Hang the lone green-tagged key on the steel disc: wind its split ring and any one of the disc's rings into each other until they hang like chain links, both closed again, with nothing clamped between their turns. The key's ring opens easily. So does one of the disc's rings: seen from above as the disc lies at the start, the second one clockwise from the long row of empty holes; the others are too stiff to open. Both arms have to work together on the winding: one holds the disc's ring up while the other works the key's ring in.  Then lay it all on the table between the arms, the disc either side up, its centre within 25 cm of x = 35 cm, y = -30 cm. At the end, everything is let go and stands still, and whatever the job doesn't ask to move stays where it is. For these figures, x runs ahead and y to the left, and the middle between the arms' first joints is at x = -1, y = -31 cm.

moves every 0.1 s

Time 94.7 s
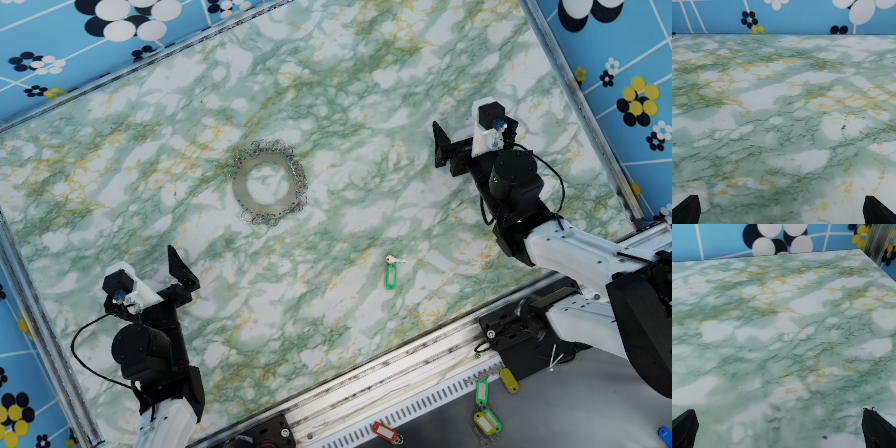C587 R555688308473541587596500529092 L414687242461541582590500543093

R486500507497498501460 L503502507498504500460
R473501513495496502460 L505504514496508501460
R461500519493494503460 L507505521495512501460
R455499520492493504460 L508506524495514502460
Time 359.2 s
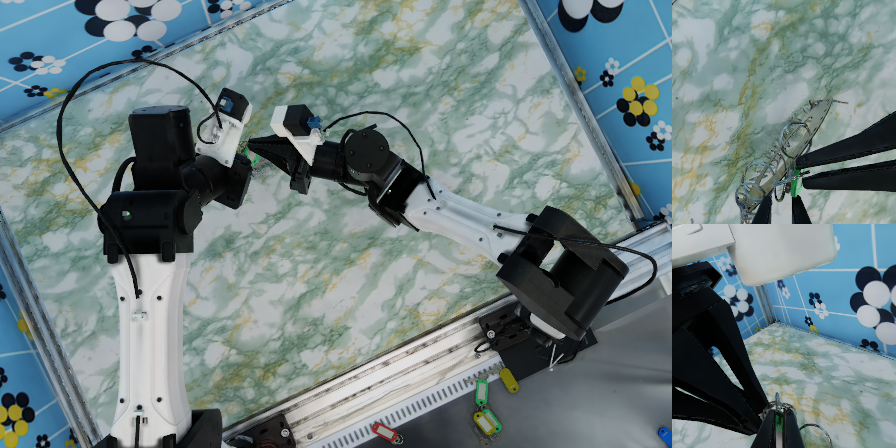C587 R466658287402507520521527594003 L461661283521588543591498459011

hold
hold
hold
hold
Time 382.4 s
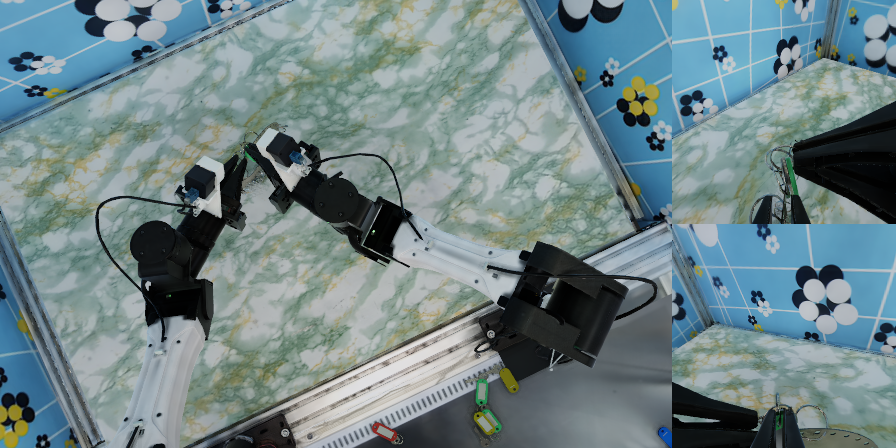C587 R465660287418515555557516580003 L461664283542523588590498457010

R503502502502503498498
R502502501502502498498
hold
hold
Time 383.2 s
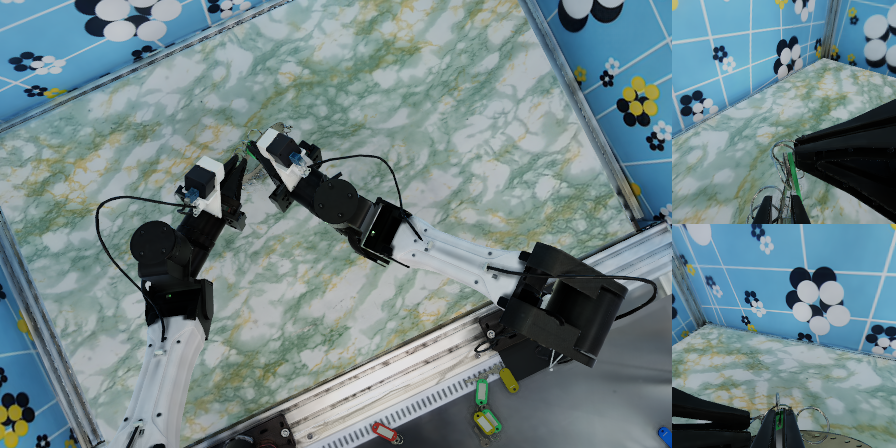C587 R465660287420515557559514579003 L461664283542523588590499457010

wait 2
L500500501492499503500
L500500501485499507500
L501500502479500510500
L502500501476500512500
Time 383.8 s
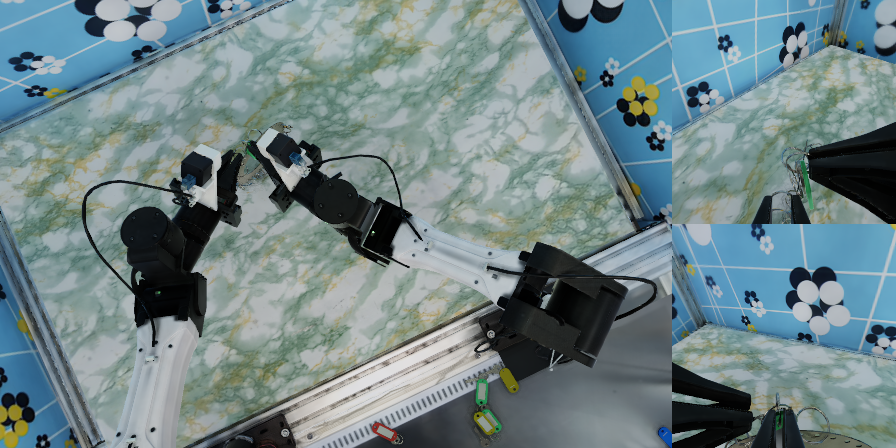C587 R465660287420515557559514579003 L459661285538533586591500460010

L504510497471501512500
L506520492467501512500
L506526490465501512500
L505533490464501512500
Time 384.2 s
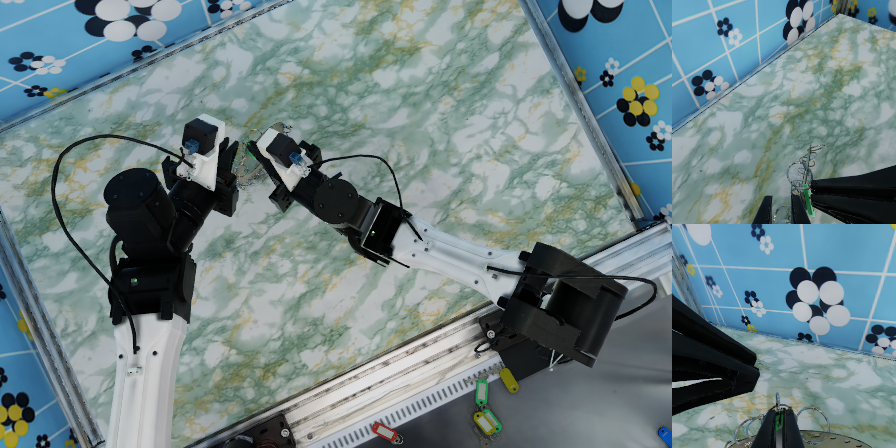C587 R465660287420515557559514579003 L460654287533553578592503460010

L505542489469501509500
L504546486475501506500
L503541485481501503500
L503529491488501501500
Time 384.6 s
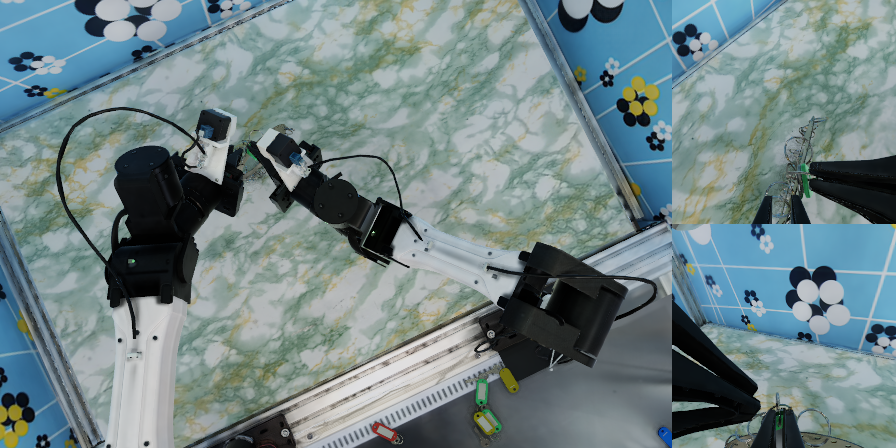C587 R466660287420515557559514579003 L460660285529568567592501460010

L505521496492501501500
L505516498494502500500
L505516498494502500500
L505514499495502500500
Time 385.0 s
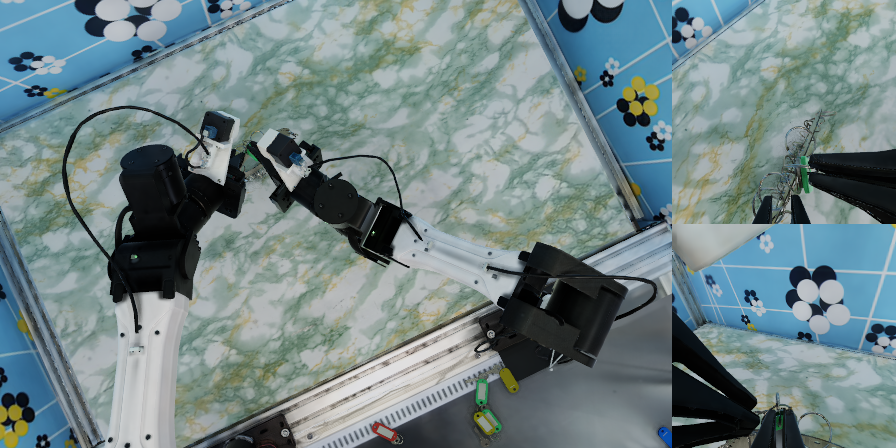C587 R466661287420516557559514579003 L460664284529571564591499460010

L504508500497501500500
L503502500
L501498501
L500497501
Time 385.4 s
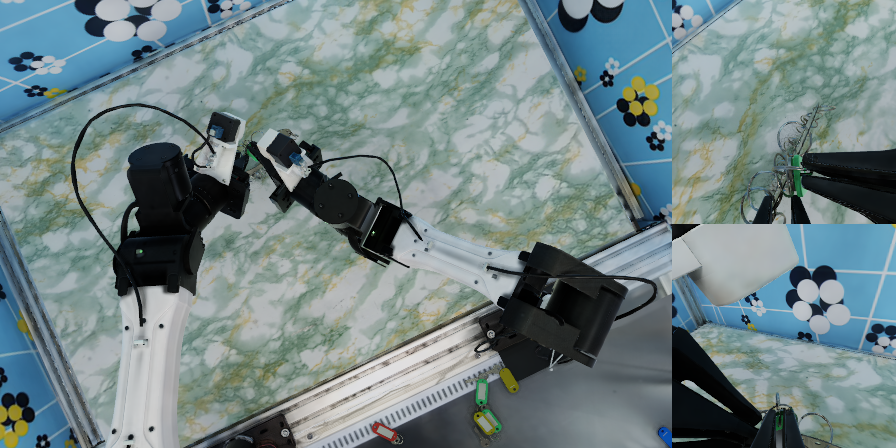C587 R466661287420516557559514579003 L461665284529573562591498459010

L500497501
L499497501
L499497501
L499498501
L500498501
L499498501
L500498501
L499498501
L500498500
L501498499
L502497500
L503497500
L503497501
L503497502
L503497502
L503497501
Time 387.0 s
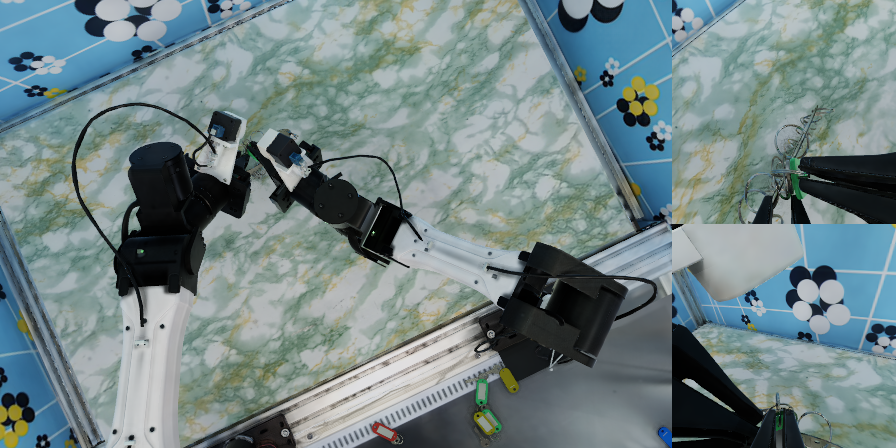C587 R466661287420516557559514579003 L461665284529573562591499459010

L502498501
hold
hold
hold
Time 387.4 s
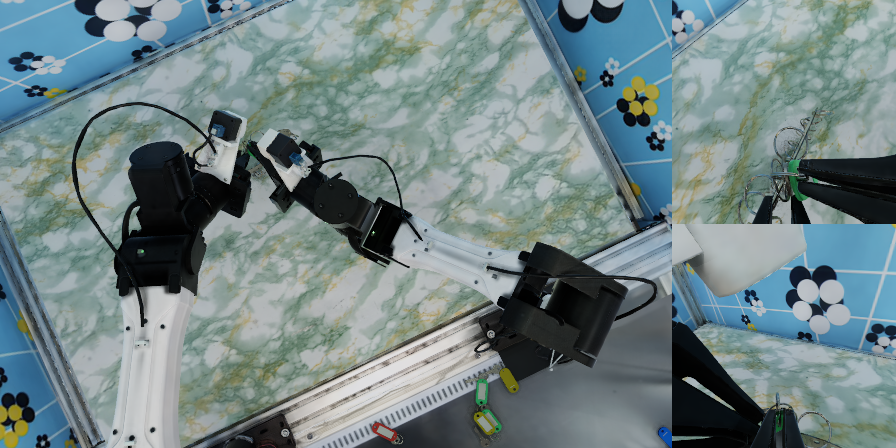C587 R466661287420516557559514579003 L462665284529572563591499459010

hold
hold
hold
hold
hold
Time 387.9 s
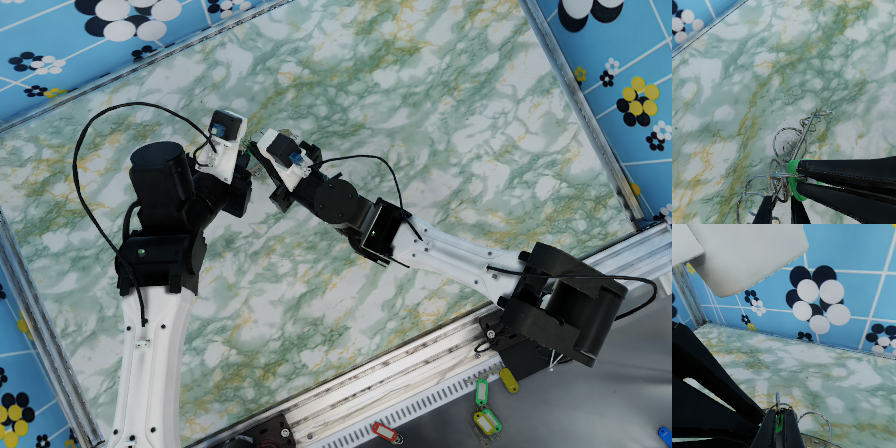C587 R466661287420516557559514579003 L462665284529572563591499459010

L501500500500500500490
L501500500500500500490
L501500500500501500495
hold
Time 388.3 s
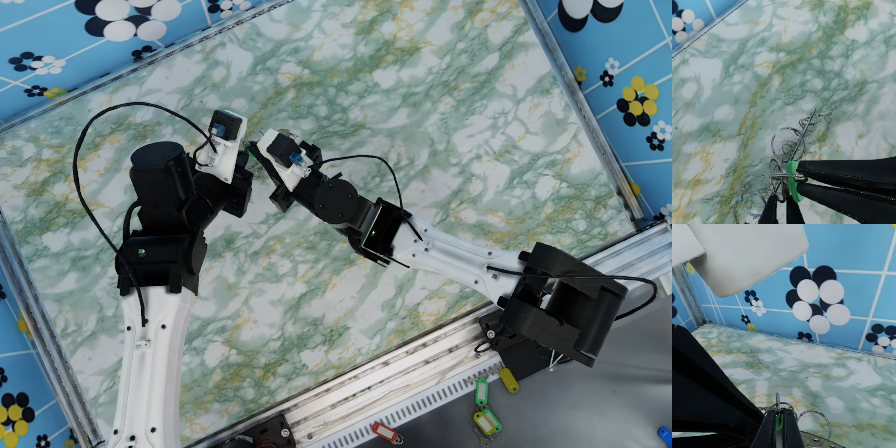C587 R466661287420516557559514579003 L462665284529572563591499459005

hold
hold
hold
hold
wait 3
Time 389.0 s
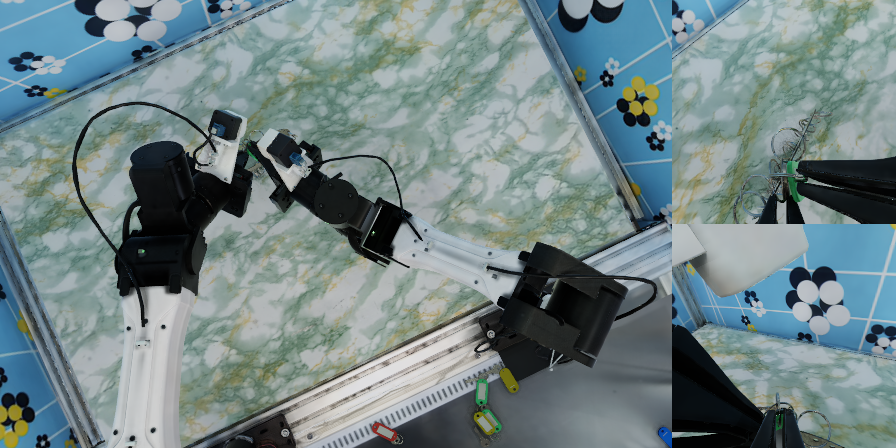C587 R466660287420515557559514579003 L462664284529572563591499459005

hold
hold
hold
hold
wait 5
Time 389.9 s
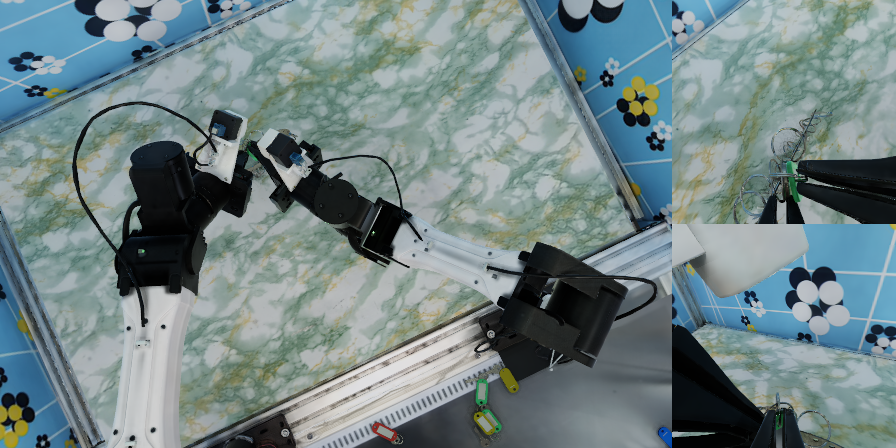C587 R466660287420515558559514579003 L462664284529572563591499459005

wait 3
R501501501494499503498
R501502501487497506498
R502503502482496509498
R501503499479494511498
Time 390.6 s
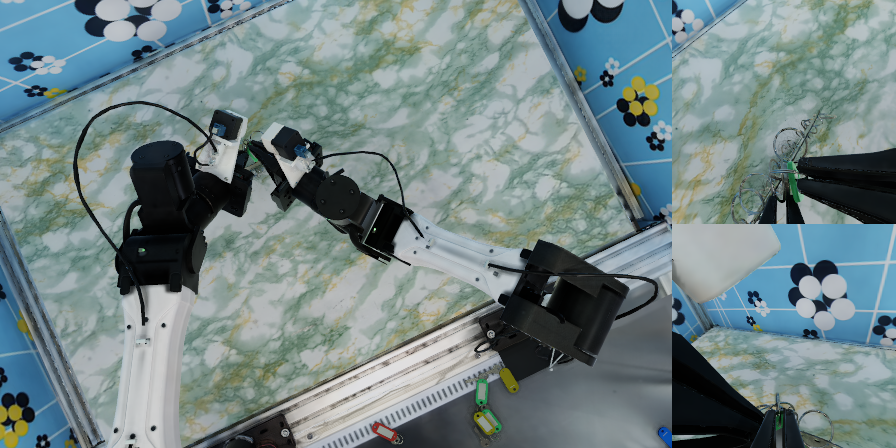C587 R466661288418516555557525578003 L462665284529573562591499459005

R501503500478494512498
R501503500477494512498 L501498499
R502503500476495512498 L501498499
R502503499476495512498 L501498499
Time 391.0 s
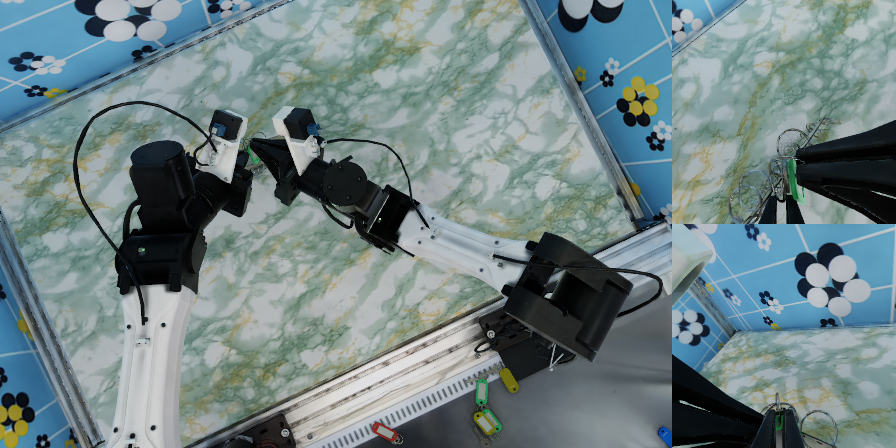C587 R466661289414517548550547573003 L462665284529573562591499459005

R501504499476495512498
R501504499476496512498
R501504499477496512498
R501505499477497513498
